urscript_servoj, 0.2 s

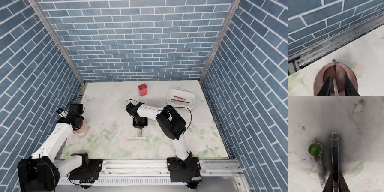R joints 47 115 79 -55 0 48, 248 -43 15, -1 -2 -100, -2 -100 2, 7. L joints 2 63 42 -40 -36 -49, 247 414 136, 37 60 -71, 87 -50 2, 25. Camera -138 -86 882, 62 1 -79, -2 -100 -3
servoj([0.8244, 2.0093, 1.3830, -0.9579, -0.0013, 0.8373]) # right
rq_move(235) # right
servoj([0.0333, 1.1007, 0.7322, -0.7015, -0.6350, -0.8627]) # left
rq_move(186) # left

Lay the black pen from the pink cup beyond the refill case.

servoj([0.8221, 2.0086, 1.3944, -0.9689, -0.0047, 0.8334]) # right
rq_move(252) # right
servoj([0.0899, 1.1364, 0.6689, -0.5623, -0.6695, -0.8321]) # left
rq_move(184) # left
